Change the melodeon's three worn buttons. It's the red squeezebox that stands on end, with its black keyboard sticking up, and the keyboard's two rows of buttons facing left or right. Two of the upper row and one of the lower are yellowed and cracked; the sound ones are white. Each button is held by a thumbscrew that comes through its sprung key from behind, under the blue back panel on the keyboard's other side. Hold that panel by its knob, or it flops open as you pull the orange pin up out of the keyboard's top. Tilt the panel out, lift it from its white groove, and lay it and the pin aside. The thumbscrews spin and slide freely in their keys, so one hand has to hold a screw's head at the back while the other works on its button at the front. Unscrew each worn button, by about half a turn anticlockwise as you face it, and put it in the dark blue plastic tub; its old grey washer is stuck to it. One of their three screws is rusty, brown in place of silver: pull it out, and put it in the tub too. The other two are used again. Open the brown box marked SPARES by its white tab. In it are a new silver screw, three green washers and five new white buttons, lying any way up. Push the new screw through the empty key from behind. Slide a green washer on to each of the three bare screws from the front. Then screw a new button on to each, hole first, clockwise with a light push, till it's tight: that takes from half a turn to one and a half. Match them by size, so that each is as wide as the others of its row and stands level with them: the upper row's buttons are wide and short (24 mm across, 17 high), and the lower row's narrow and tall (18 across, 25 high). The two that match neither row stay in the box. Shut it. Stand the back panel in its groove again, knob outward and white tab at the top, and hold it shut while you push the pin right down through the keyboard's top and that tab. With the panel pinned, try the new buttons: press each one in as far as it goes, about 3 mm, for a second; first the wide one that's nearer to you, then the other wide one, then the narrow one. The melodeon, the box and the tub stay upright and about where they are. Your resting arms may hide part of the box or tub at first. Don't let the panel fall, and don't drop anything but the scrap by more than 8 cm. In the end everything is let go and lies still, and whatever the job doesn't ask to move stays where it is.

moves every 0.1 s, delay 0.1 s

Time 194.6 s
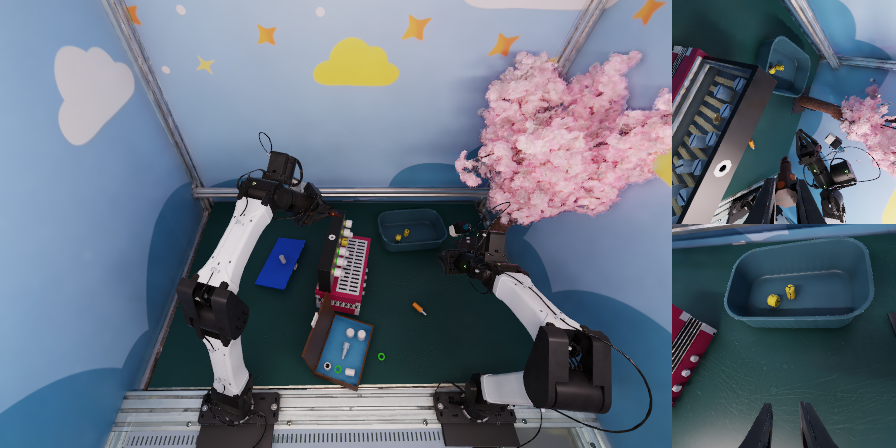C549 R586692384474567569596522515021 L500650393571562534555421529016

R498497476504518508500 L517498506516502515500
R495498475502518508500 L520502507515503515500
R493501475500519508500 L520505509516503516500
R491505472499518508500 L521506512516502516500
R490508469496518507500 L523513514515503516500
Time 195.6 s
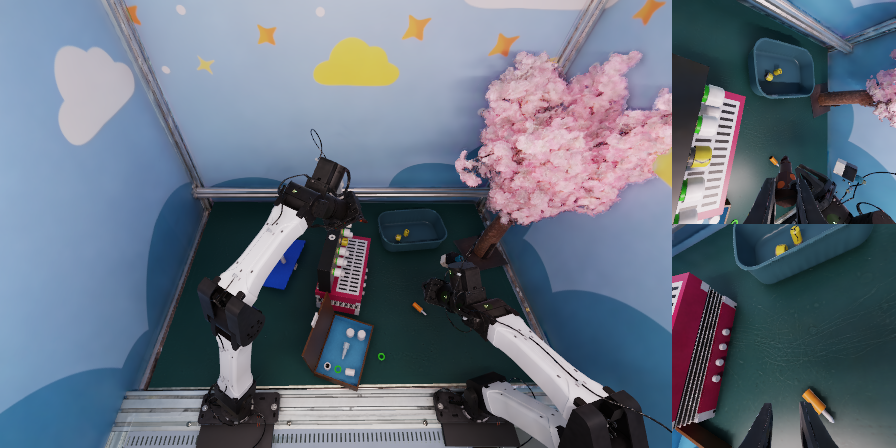C549 R570699360481573565592537486021 L518652389559569542576435499016

R486514469490513499500 L526515525517504513500
R494508477493513499500 L521515522514503511500
R495505480493513497500 L521517524515503511500
R491503479492512496500 L521518527516503511500
R483503476490511496500 L526520529518504512500
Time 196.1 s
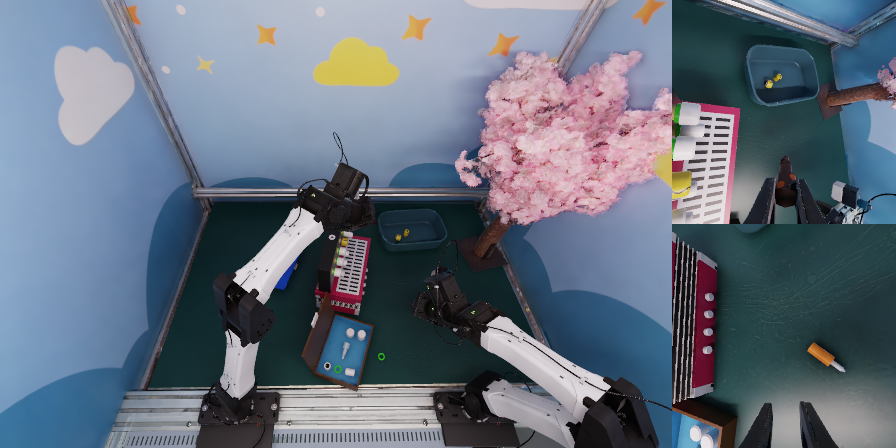C549 R561705347485584552592531477021 L526655391555569547582445486016

R492500484494511497500 L522518526515503510500
R494500483493511495500 L523519527516503510500
R491500480492509494500 L524520530518503510500
R485499477491506494500 L526521532519504511500
R484499475490506493500 L530528534519505512500
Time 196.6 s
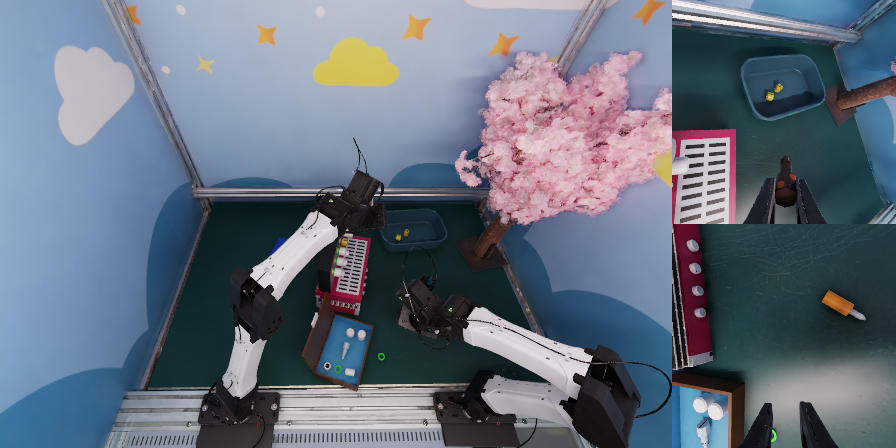C549 R551706337490592537593521471021 L534662396552568552586456473016

R486498474489506493500 L531531536520506512500
R487498476489505494500 L527527535520505511500
R490497478490505494500 L527527536520505510500
R493497478490504494500 L527526538521505510500
R496497482492503495500 L525523535520504509500
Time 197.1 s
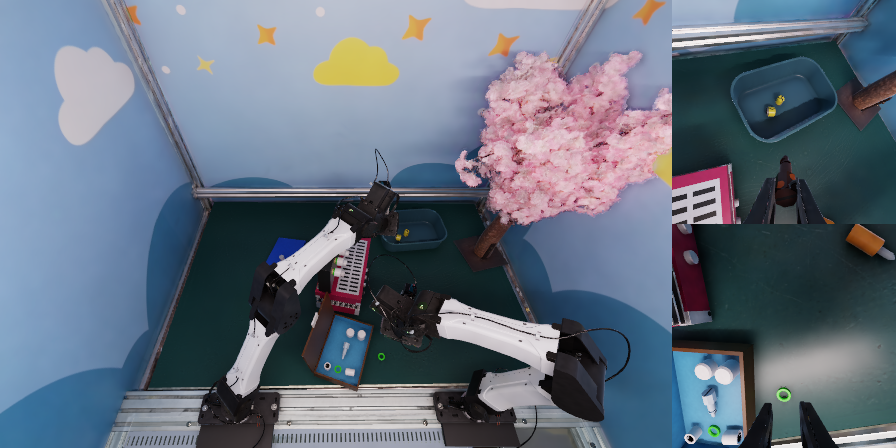C549 R542706328497598522594510468021 L544673403549565557586472458016

R501497488496503496500 L525526536520504509500
R506497495499504497500 L525528536520504509500
R507497498501503498500 L521522533518503507500
R506497501502503498500 L519525533517503507500
R505497502503502499500 L518524531517502506500
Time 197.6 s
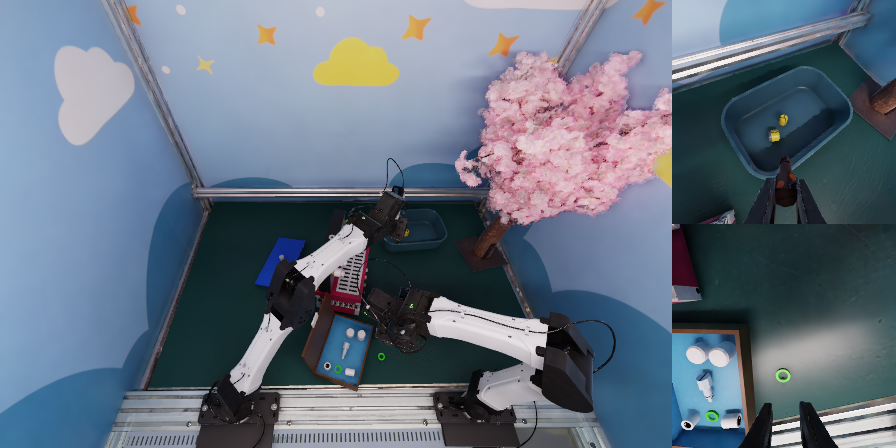C549 R540706325499599515594506467021 L552683412549561563584486448016

R505497502503502499500 L517520530516502505500
R505497503504501499500 L513523525513501504500
R504497503504501499500 L510522520511500504500
R504497502503501499500 L508521518510499503500
R503498502 L506521516509498502500
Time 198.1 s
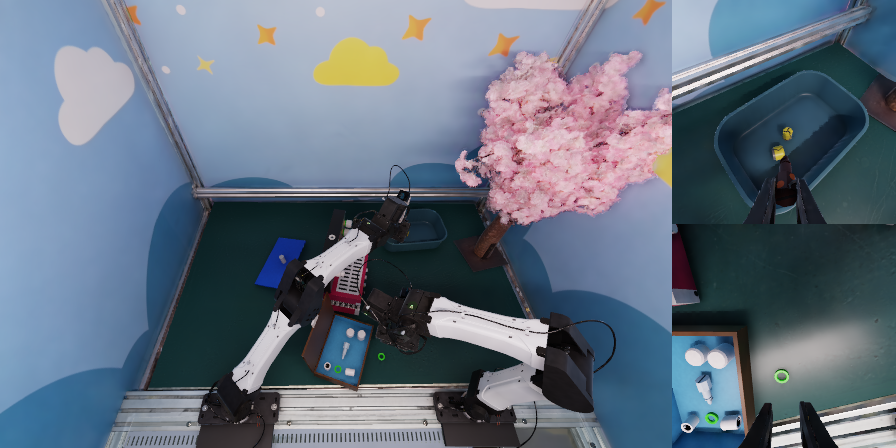C549 R541705325500599517594506465021 L556688417550556566582494443016

R503499501 L505521514507498502500
L503525511505498503500
L502528510504497503500
L501531509503497504500
L501533509503497504500
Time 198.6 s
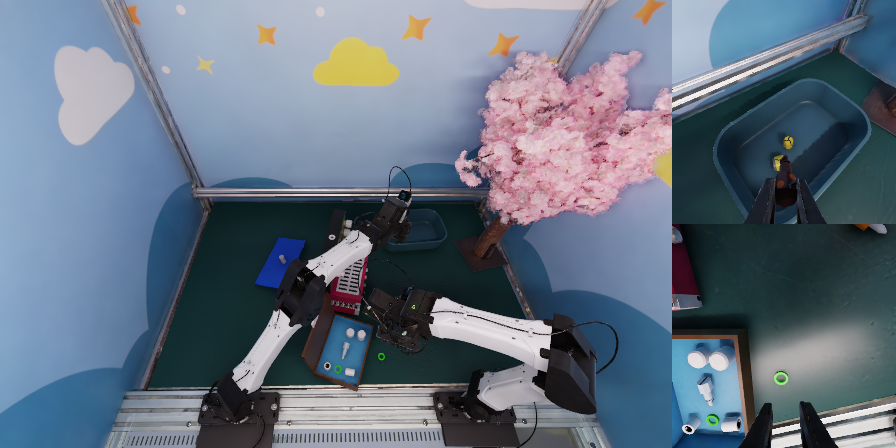C549 R542705325500598519593506465021 L557689419551553568582495442016

L501532508503497504500
L501530508503497503500
L501527508503497503500
L501523508503497503500
L501522508503497503500
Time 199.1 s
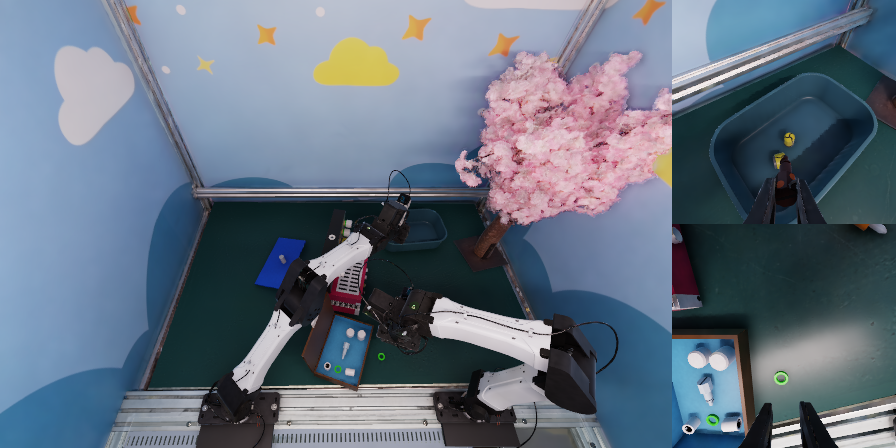C549 R542705325500598519593506465021 L557691419551553568582496443016

L501522508503497503500
L501523508503497503500
L500520506502498503500
L499513503501499503500
L499503502
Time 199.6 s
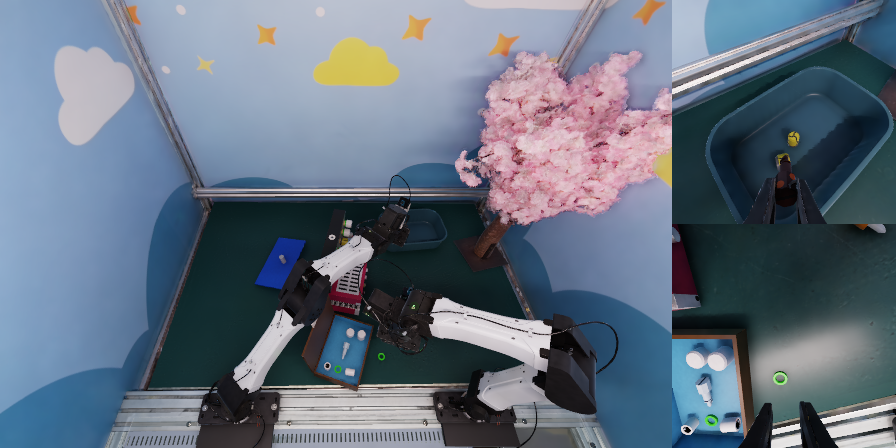C549 R542705325501598518593506465021 L557698420548554570583499444016

L500495501
L501495501
L501496500
L501496500
L501496500
L501497500
L501496500
L501497499
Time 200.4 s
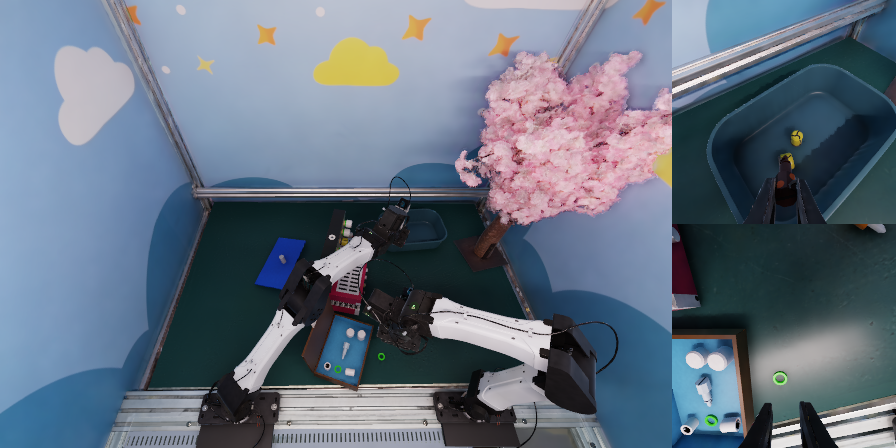C549 R542705325501598518593506465021 L557698421547553571583500444016

hold
hold
hold
L499501499500500500521
L499501499500500500521
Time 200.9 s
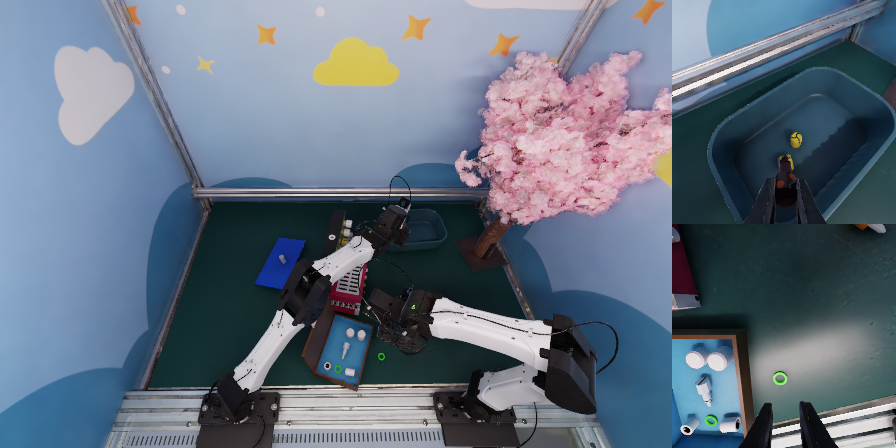C549 R542705325501598518593506465021 L557697421547552571583500444023

L499501499500500500513
hold
hold
hold
L500489500
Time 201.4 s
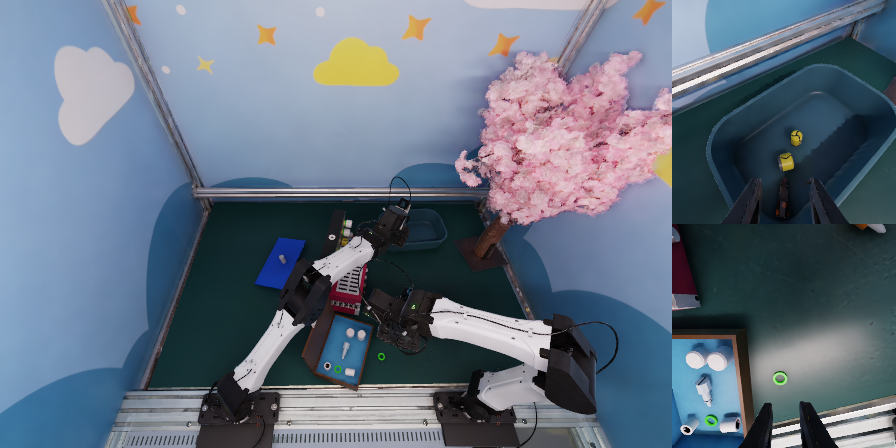C549 R542705325501598518593506465021 L557699420547554570583500444036

L501477501
L498466499
L495457497
R485503497500499501500 L489463493
R470505494 L484462490500500499500
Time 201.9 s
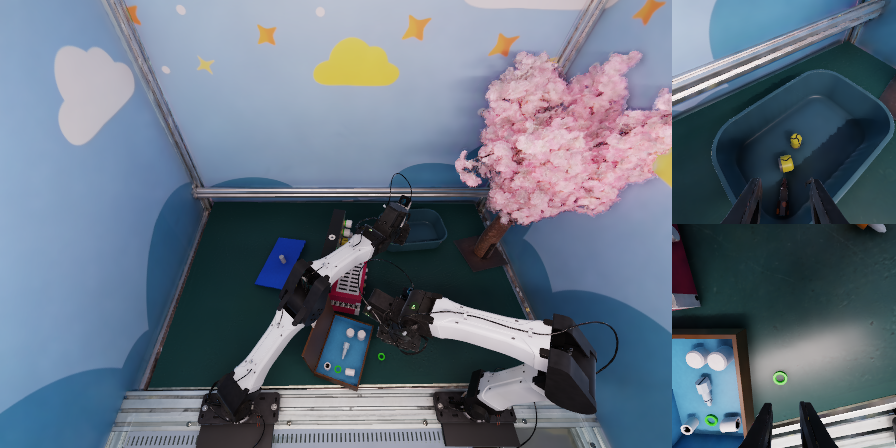C549 R542705325501598518594506465021 L556694420547554570583500444036

R468505495501499501500 L486463491
R459504498502500504500 L486467492
R455502499503501506500 L487473493501501498500
R450502498503501507500 L486479493
R447502497503501507500 L484475493
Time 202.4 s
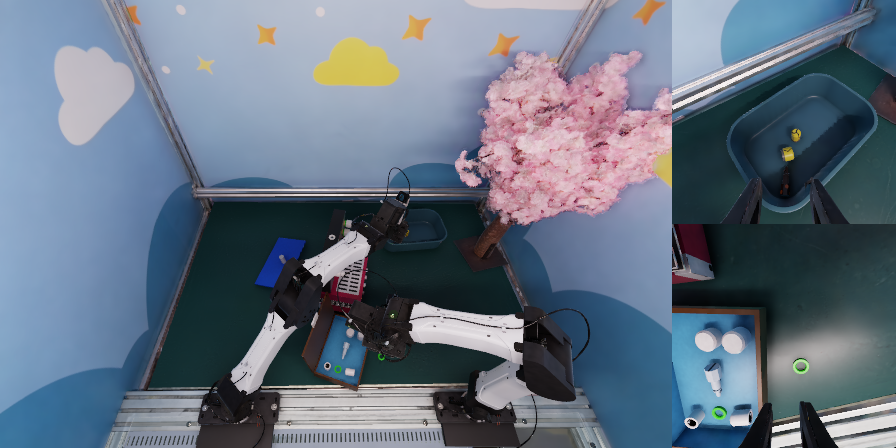C549 R529709321500599517595505469021 L553687415547555569583500444036

R447502496503502508500 L482468494502501497500
R448501496503503508500 L480463495503500496500
R455501497503503507500 L474456494504500495500
R462501499503504506500 L469453491504500495500
R469501501503503506500 L468456490504501496500
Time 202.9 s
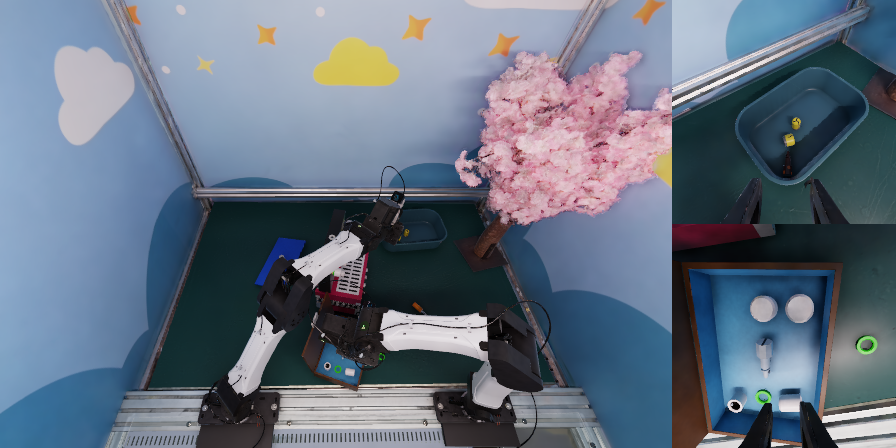C549 R513711318495598518594511469021 L546681410548556568582499442036

R478504503503503505500 L468455490504501496500
R485506505503502504500 L467458488504501496500
R488509506503502503500 L465461486503501496500
R491508506 L473469490503501497500
R494510505 L473469491503502497500
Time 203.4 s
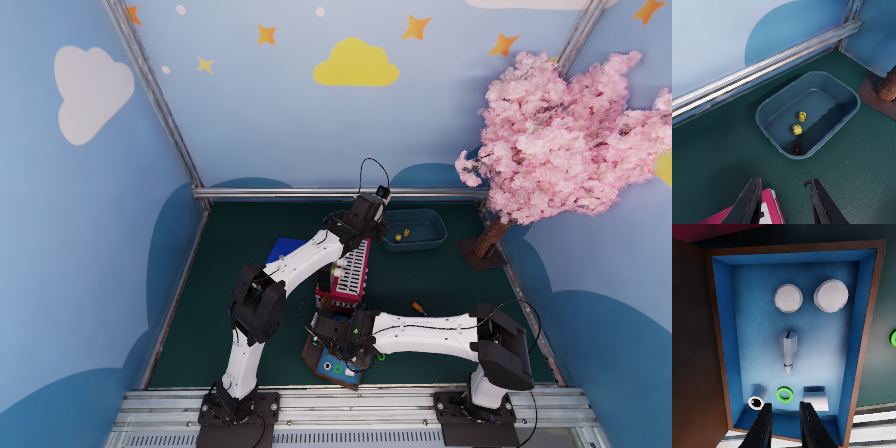C549 R509712318491598519593515468021 L534669404551553568581498442036

R496511505 L470471488503502497500
R497512505 L463473484502502497500
R497511505 L469473488502501497500
R497509505 L469471487503502497500
R497506505 L468476485503503497500
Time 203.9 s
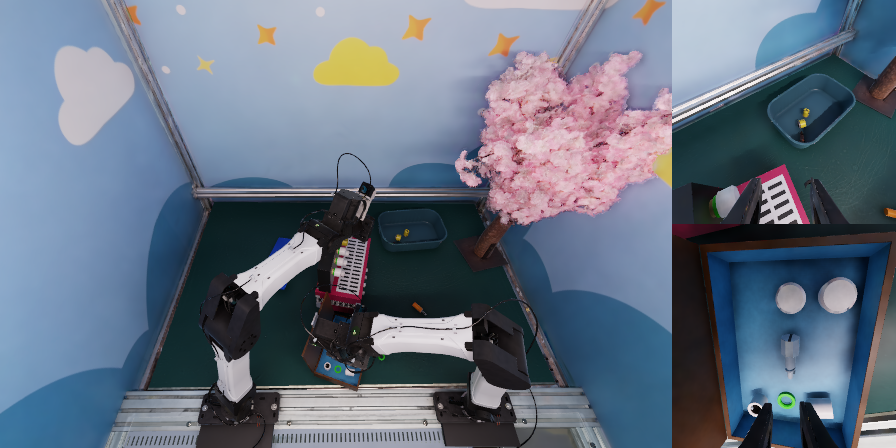C549 R508714318491598520593515468021 L523661399553549569580496440036

R497506505 L461481480501503498500
R498506504 L469482486502502498500
R498506504 L469481485503503498500
R499505504 L467487482502504498500
R499502503 L461491479501504498500
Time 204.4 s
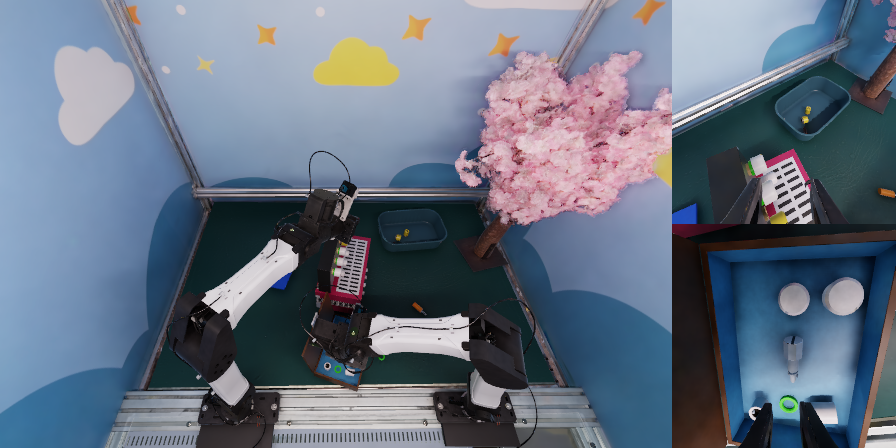C549 R508715318491598520593516468021 L512656393556548568579496439036

R500500502 L469489484502503498500
L471490482503504498500
L470496480503505498500
L462501478502505498500
L471495484503504498500
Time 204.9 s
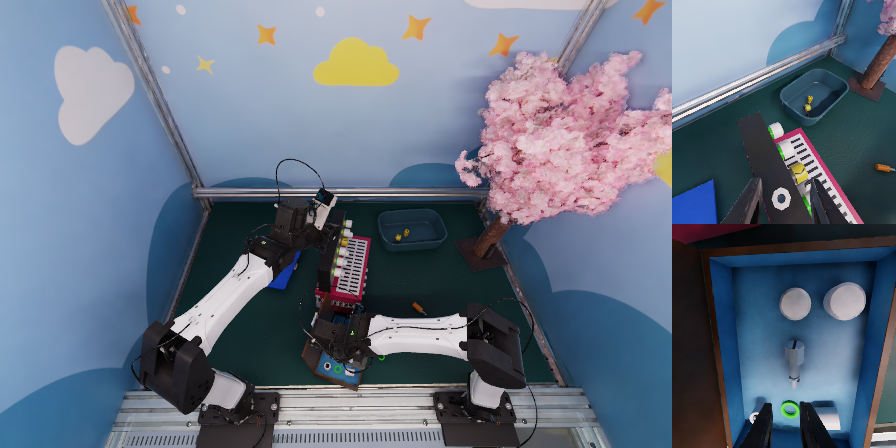C549 R508716319491597522593516467021 L498656386558546567577495437036

L474494483505505497500
L474499479505506497500
L466507476504506497500
L475501482504505498500
L478500482505506498500
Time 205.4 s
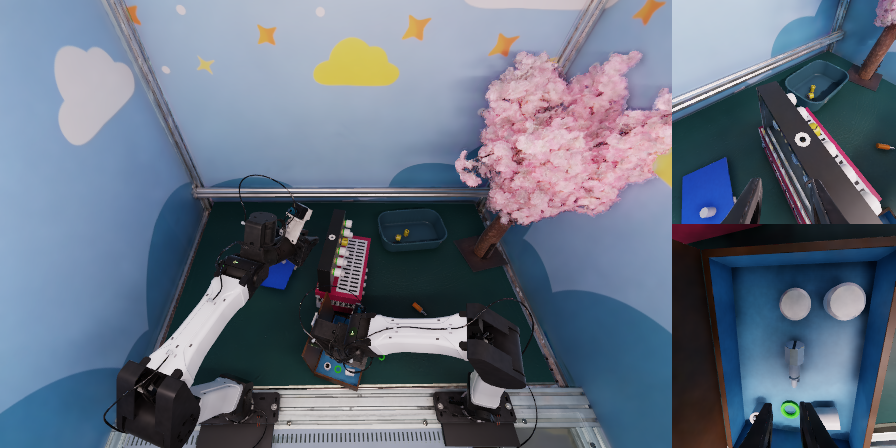C549 R508716319491597522593516467021 L483659378560543567576494435036

L478503479506507498500
L470510475505506497500
L478505480505506498500
L482503479506507498500
L481506477506507498500
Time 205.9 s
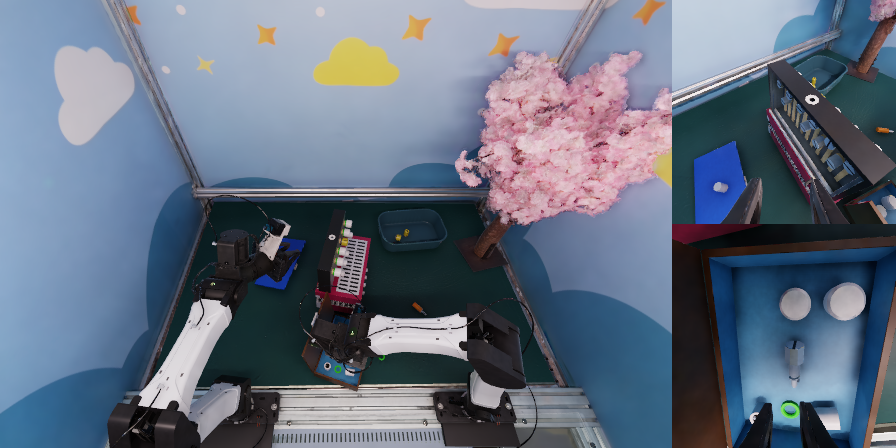C549 R508716319491597522593516467021 L473663371563540567574495433036

L474513472505507498500
L483507478504506498500
L487507477503508498500
L490509476502508498500
L486512475501506498500
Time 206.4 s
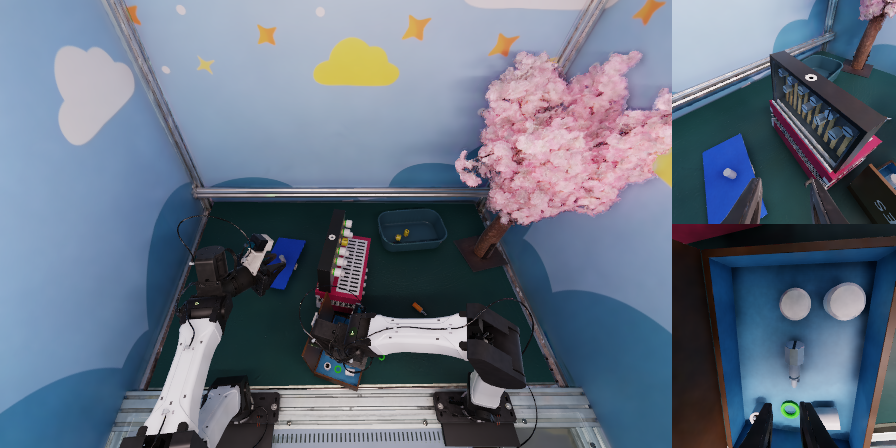C549 R508716319491597522593516467021 L463667363566535567572499430036

L489511477501506498500
L496507482500506498500
L497506484500506498500
L498506485499506498500
L496506486499504498500
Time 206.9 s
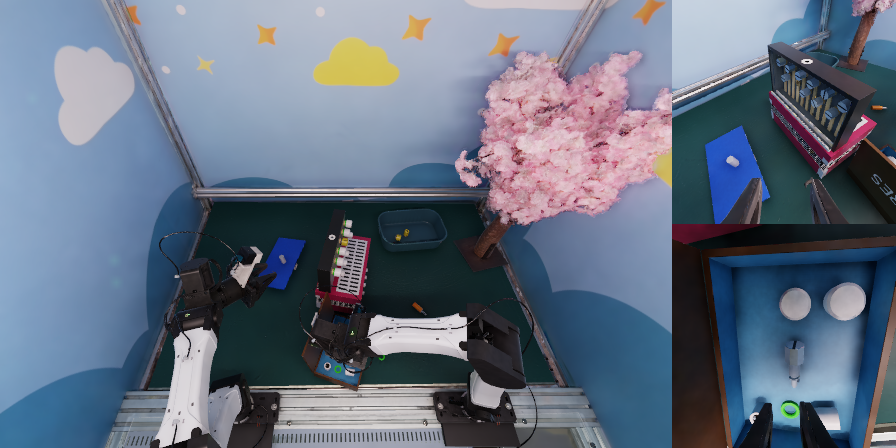C549 R508716319491597522593516467021 L458669359567533566570501429036

L498506486499504497500
L498506486499504497500
L498505486499504497500
L498504487499504497500
L500504489498503497500
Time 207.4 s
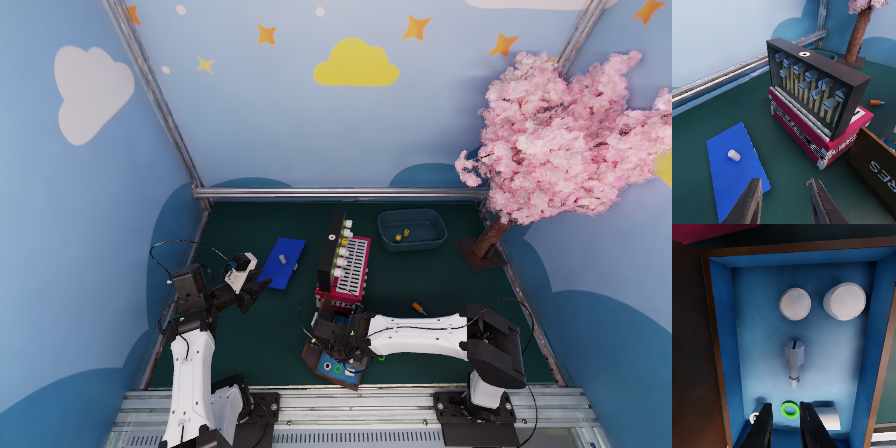C549 R508716319491597522593516467021 L456671356568532566569502428036

L502503491498503497500
L503502492498503497500
L502501493498502497500
L502501494498502496500
L502501495497501496500
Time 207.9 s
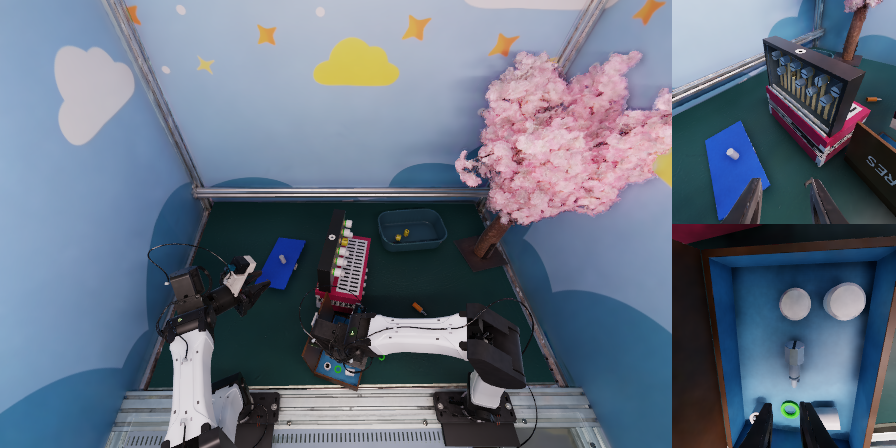C549 R508716319491597522593516467021 L455672354569532565568502426036

L502501495498501497500
L502501497
L501500498
hold
hold
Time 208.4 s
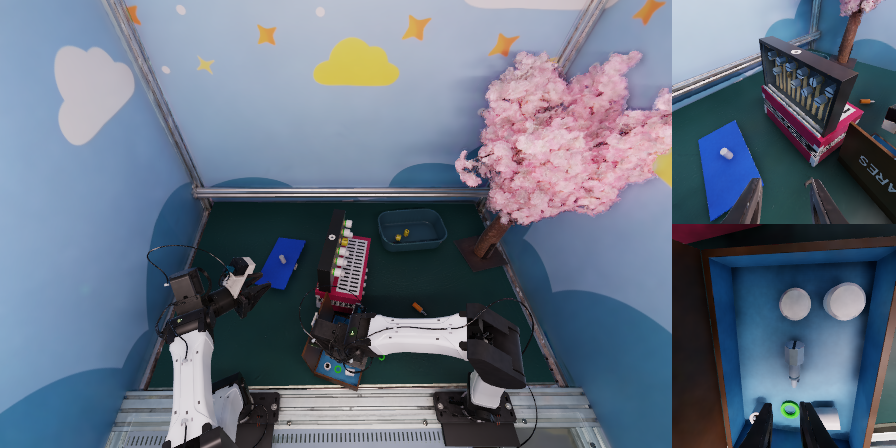C549 R508716319491597522593516467021 L456672353571531563567499426036

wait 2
R500503500499500499500
R500505500
R501511500499500497500
R501516500498500495500
R501515500498500496500
R500513501498501496500
